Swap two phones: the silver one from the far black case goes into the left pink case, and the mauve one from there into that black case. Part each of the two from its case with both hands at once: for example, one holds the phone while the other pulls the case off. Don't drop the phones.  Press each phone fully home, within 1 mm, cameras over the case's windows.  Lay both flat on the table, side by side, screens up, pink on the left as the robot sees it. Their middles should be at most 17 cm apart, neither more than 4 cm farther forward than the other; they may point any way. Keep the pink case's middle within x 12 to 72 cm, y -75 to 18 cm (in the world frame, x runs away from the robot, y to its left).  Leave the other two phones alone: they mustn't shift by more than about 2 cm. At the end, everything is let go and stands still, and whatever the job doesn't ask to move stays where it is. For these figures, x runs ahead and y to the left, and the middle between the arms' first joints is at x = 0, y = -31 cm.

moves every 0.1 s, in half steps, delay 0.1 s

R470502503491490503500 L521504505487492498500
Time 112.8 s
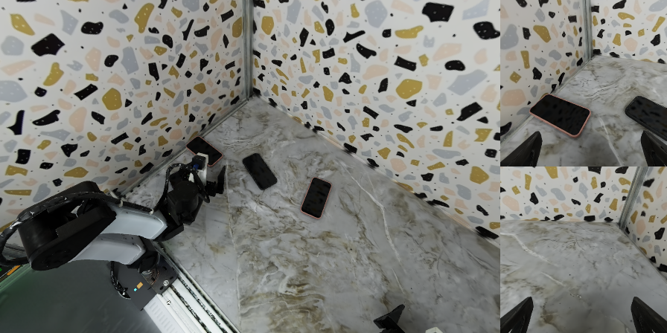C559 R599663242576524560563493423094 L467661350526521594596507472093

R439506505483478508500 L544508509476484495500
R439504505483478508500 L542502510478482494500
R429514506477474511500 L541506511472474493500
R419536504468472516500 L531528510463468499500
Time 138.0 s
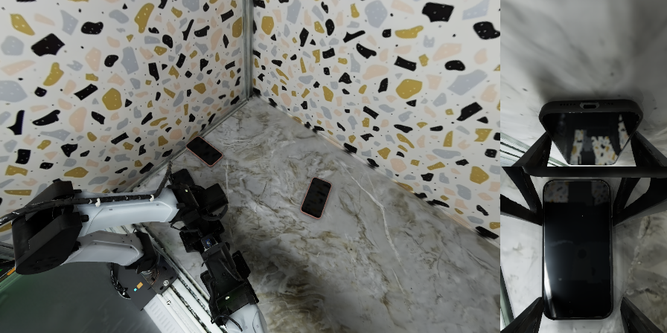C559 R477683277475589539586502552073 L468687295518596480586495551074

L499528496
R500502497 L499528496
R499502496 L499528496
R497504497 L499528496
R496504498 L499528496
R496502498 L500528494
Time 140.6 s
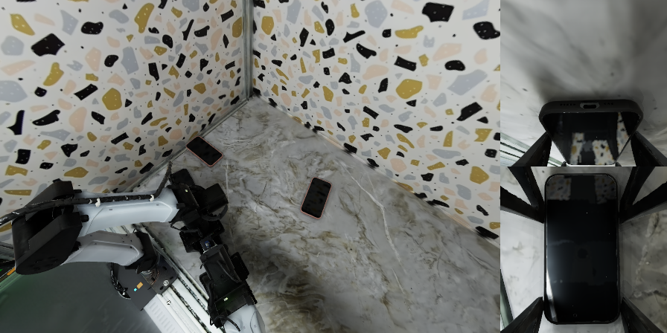C559 R476684276475589539586502552073 L468687295518596480586495551074

R524582464478502488500 L498562489500506497490
R528604454474502484500 L498574486500508497490
R527598458476502486500 L500570489502508496490
R524592464478502488500 L500570489502506496490
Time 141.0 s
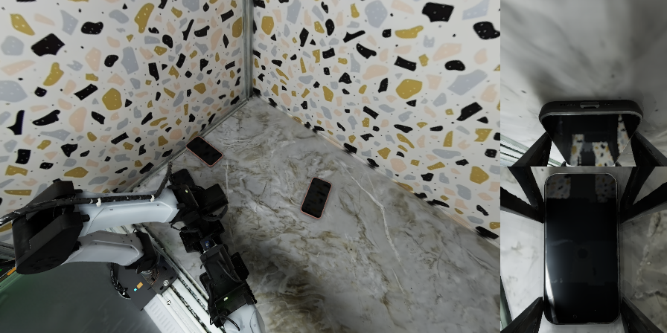C559 R476685276475589539586502552073 L468688295518596480586494551074

R521588467481502488493 L500572489502506496490
R519586471482500489493 L499572487502506496490
R518580475483502491492 L499572487502508496490
R515578478486500491492 L499574487502508496490
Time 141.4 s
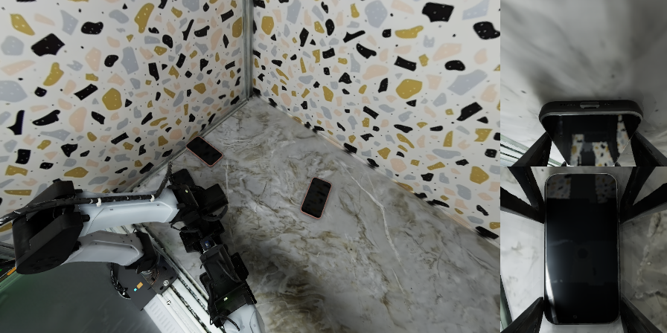C559 R476685276475589539586502552072 L468688295518596480586494551074

R513574482488500492492 L499574487502506496490
R509570486489500494490 L499572487500506497490
R513574482488500492490 L500572489500506497490
R515578478486500491490 L500570489502506496490
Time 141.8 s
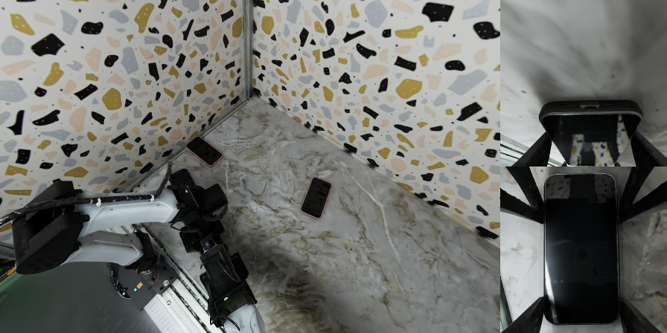C559 R476685277475589539586502551071 L468688295518596480586494551074

R512564481488500492490 L500572489502506496490
R510550485489500494490 L500572489502506496490
R510550485490500495490 L499572487500506497490
R508536488493500496490 L502560490500506497490
R506524492494500497490 L502548493
R506524492 L503542494
R506522492 L503536494500504497490
R504522493 L502532496
R504522493 L500528494
R504522493 L500528494
R504522493 L500528494
R504522493 L500528494
R504522493 L500528494
R504522493 L500530494
R504522493 L500530494
R504522493 L500528494
R504522493 L500530494
R504522493 L500530494
R504522493 L500530494
R504522493 L500530494
R504522493 L500528494
R504522493 L500528494
R504522493 L500530494
R504522493 L499540493
R504522493 L500550492
R509522495499500493490 L498562489501506499490
R514520498502498487490 L498574486500506497490
R516520499502498485490 L500572489502508496490
R516518499503498483490 L500572489502508496490
R517516501505498482490 L500570489502506496490
R517514501505498479490 L500570489500506497490
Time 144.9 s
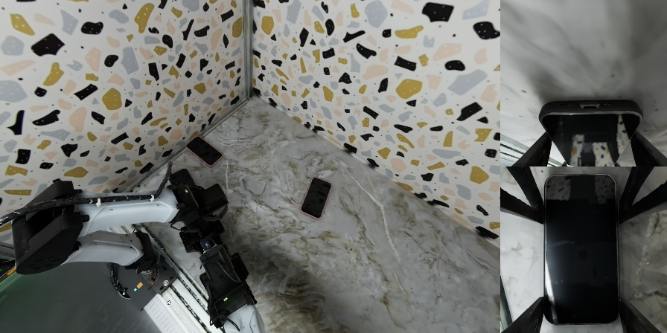C559 R476685277475589539586502551071 L468688295518596480586494551074

R518512502506498478490 L500570489500506497490
R518508502508498479490 L500570489502506496490
R518504502508498479490 L502564490500506497490
R517500503506500480490 L502558490500506497490
